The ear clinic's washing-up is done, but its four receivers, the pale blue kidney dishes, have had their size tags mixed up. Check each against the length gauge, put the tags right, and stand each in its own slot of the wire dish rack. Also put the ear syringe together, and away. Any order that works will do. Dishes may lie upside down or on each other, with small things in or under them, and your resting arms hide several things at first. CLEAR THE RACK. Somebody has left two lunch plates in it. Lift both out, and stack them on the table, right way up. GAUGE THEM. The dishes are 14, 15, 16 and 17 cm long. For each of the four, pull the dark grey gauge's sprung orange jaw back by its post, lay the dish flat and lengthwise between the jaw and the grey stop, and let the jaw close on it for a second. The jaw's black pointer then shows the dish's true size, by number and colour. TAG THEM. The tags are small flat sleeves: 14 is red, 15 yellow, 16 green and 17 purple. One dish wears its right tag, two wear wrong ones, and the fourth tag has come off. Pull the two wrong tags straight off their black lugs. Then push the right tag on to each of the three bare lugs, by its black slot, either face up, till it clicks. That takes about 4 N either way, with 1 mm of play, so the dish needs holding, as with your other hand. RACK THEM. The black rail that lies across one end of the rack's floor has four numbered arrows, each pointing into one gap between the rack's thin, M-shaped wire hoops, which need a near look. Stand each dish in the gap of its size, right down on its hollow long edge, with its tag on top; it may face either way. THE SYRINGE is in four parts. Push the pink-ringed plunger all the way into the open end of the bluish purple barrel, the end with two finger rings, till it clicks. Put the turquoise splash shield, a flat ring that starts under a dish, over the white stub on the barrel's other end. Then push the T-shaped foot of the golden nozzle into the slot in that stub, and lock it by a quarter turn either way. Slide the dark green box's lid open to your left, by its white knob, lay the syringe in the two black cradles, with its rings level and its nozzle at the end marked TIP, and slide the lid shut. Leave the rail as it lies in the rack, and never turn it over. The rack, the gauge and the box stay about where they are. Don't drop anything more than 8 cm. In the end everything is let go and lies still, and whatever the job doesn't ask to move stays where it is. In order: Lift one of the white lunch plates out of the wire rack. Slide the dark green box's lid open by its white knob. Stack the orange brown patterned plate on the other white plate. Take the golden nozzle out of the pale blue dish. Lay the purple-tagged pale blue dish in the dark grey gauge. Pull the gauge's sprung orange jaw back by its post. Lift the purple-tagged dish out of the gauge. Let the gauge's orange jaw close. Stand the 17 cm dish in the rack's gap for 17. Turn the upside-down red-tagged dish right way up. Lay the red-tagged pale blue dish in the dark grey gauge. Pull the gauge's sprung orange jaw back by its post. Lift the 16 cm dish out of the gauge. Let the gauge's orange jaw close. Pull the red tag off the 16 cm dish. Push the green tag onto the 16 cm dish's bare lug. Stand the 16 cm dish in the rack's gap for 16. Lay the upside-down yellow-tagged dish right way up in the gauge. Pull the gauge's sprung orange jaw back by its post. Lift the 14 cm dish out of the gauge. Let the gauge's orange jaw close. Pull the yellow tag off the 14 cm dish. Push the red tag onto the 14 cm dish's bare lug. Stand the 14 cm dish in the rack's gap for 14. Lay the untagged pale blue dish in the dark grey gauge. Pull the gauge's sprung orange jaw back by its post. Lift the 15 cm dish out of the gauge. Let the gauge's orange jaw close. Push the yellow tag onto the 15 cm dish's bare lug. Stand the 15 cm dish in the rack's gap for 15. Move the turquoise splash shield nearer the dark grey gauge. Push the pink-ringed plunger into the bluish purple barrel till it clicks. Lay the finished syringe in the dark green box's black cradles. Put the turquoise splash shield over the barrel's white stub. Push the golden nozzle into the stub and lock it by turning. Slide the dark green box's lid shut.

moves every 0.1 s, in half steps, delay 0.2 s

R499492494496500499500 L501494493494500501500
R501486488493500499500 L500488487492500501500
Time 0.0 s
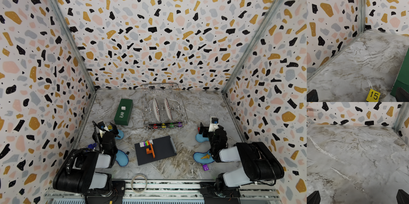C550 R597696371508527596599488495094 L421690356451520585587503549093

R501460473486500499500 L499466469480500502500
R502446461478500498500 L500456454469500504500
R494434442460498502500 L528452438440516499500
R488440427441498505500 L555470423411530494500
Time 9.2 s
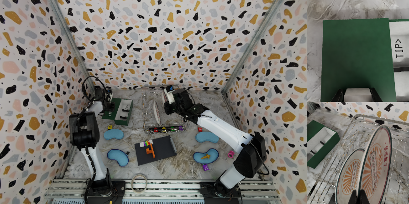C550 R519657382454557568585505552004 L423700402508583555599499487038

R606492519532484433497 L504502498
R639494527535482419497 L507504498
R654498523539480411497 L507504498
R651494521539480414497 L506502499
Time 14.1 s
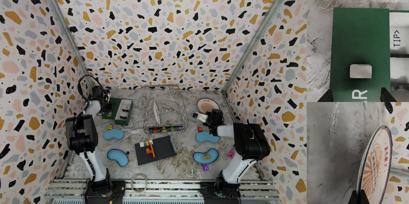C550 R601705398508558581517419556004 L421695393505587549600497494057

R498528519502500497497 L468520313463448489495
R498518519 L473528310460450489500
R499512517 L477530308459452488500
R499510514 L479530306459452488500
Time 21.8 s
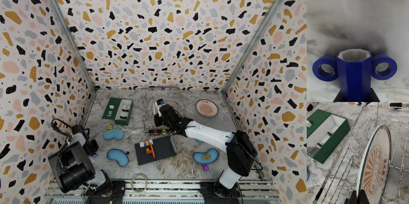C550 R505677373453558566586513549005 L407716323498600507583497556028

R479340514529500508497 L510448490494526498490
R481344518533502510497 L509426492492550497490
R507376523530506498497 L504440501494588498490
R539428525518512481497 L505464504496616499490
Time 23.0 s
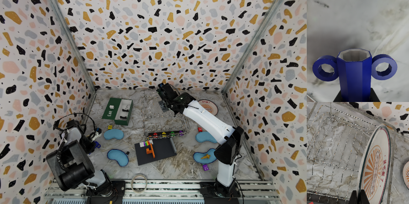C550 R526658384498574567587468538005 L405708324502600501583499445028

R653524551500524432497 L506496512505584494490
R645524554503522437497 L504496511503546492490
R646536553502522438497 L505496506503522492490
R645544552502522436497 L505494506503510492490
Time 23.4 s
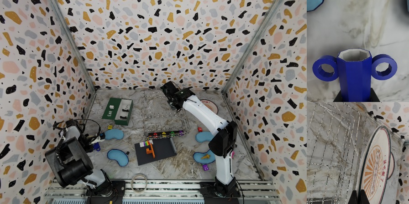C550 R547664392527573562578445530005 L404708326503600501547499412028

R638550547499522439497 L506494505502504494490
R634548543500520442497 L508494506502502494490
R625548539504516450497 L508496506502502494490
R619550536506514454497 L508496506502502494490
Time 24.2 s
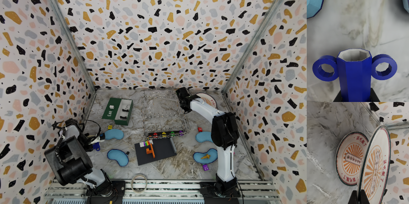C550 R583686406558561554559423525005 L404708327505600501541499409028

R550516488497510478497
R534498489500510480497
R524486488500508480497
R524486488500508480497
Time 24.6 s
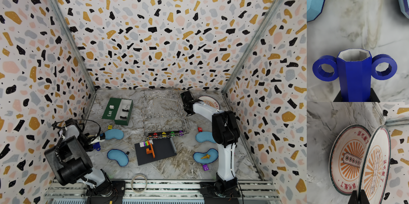C550 R590695407561560552556421526005 L404708327507600502540499408028

R524486486500508480497
R524488486500508480497
R524488486499508482497
R520488488499508484497
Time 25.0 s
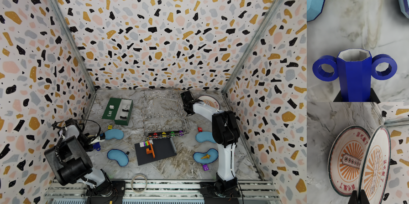C550 R591694407561559552555421525005 L404708327507600502540499408028

R515488491500506487497
R511492493499504492497
R508496493499504494497
R504500495
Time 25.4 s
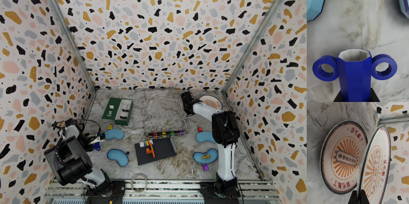C550 R593693406566555551551417523005 L404708327507600502540499408028

hold
hold
hold
hold
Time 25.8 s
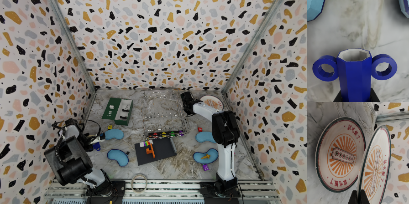C550 R594692405568554550549416523005 L404708327507600502540499408028

hold
hold
R501504506498486506497 L499508502
R500506510494472511497 L498516503502500501490
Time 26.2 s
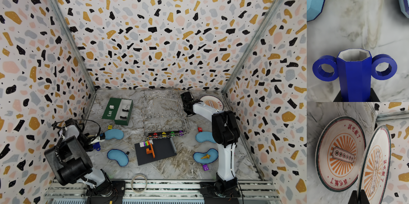C550 R594692405568554550550416523005 L404708327507600502540499408028

R502508517492432517497 L496528505503500502490
R501488528494398524497 L495538506
R498454539512370517497 L502542497
R486426557534352506497 L509542489497500498490
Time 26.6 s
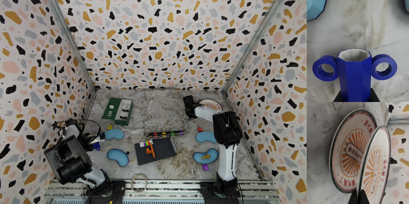C550 R597702402560562551547421540005 L403709328506600503540500409028

R473428555548358497497 L509530489
R467436545553370491497 L506520492
R463456535545408494497 L506514492
R466472527533444503497 L507512491
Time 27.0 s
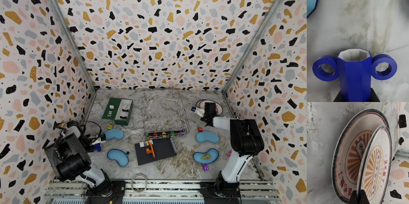C550 R604706402524567570527426562004 L403713328506600502541499409028

R471486521522472507497 L509512489
R479504514514490511497 L507510491
R480500510511492511497 L504504495500500500521
R478498508510490510497 L501500498500500500521
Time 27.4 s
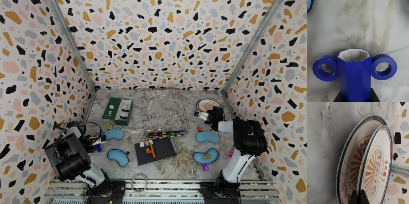C550 R606708402511563577514422561004 L404714328507600502541499409028

R477494507509490512497 L500500500500500500515
R477496507507488511497
R477494507507488511497
R477494507508488509497
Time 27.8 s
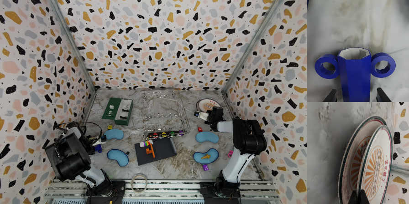C550 R606708403511562578515422560004 L404715327507600501541499409047

R477494507508488509497 L502484497
R479494507507490508497 L503468492498500499500
R482492506505490506514 L524436486493492502500
R487490507504492505506 L541408483489482504500
R491486508503494502510 L579412490490456520507
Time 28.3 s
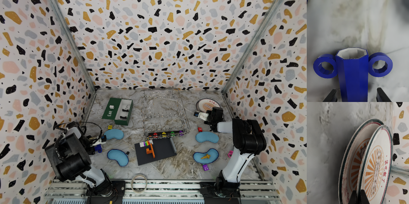C550 R605708403509561579516421559005 L405714326507600501541498409047

R498486509 L615432493488432531507
R501486508 L639454494498414539509
R504486508 L637468493509398540506
R502482497 L634470497525394540509
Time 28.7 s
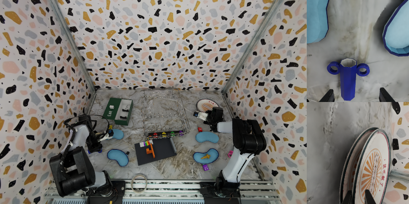C550 R602708403504560580516421559016 L420701328498600501551502414055

R501478486 L640464505539396538506
R498470470 L658458512555402530508
R496462456 L669448520567406524506
R501430453498502499509 L681442532580410511509
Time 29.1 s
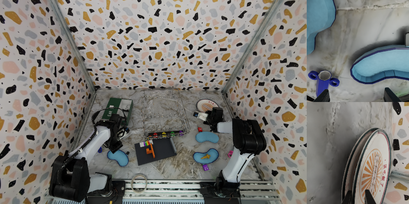C550 R602709402504561579516421559016 L442698326483599502573514433066

R502410451494502498509 L688442535590414502506
R497418429478518521510 L689442533595420485508
R490446401463532545506 L687442534596426474506
R484492384450554575500 L677440536593432456508
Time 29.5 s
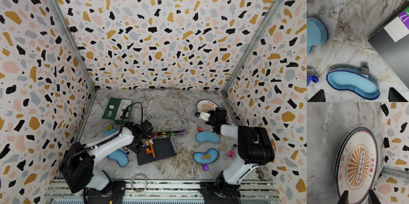C550 R602696397504557582517419556026 L470694327474594521586532460077

R476524375444572595500 L666440540590438443506
R469542370443584603500 L652440542579448435508
R467540370444592601500 L652442539572460430505
R468532369447598591500 L616456527552480449500
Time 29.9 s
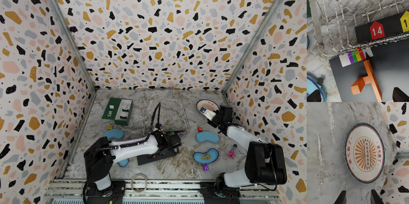C550 R601691384501569573555439557030 L501690329482585549597524494087

R470528365445600584500 L582466515535494471500
R473530362444606573500 L546472513523498487500
R476532358441608566500 L527474514519498492500
R476528358441614556500 L516474515516496495500
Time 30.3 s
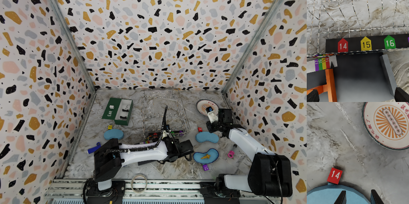C550 R597695369496579561591478535030 L516687330494578562600503505091

R482524357442618549500 L513476515516496495500
R486522355444622540500 L512476514515496497500
R490520356444626530500 L513476513515498497500
R492518354447630519500 L510480513514498498500
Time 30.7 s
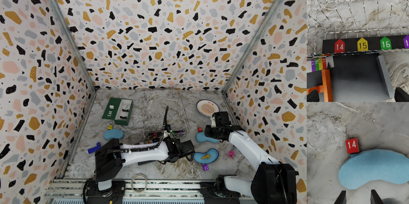C550 R590699349494590542597516479030 L518687330496577564600501505091

R494520351447632512500 L505486509511498499500
R499518352450632502500 L504494505506500499500
R504518351451632495500
R508518379457590490500
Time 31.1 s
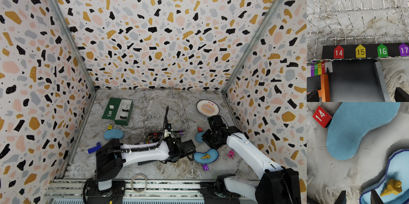C550 R583701332498597526565521427030 L519685332496573568600500507091

R511516407467548487500
R519510434477522484500
R525508446479510484500
R529506449479504484500
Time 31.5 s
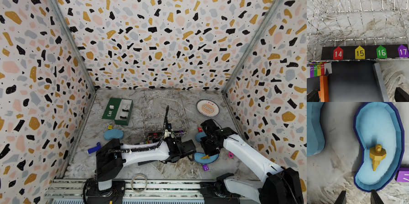C550 R577703321502599514530513406030 L520684332496572569600499507091

R531504451479502484500
R531504451479500484500
R531504451479498484500
R530504455482498484500
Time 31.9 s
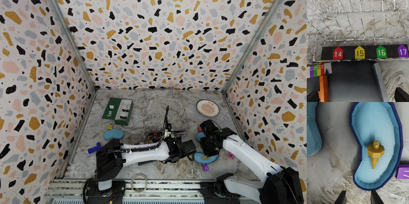C550 R577703320502599513527512404030 L520684332496572569600499507091

R525504461484498488500
R519502469487498490500
R513500477491498493500
R507500485494498495500
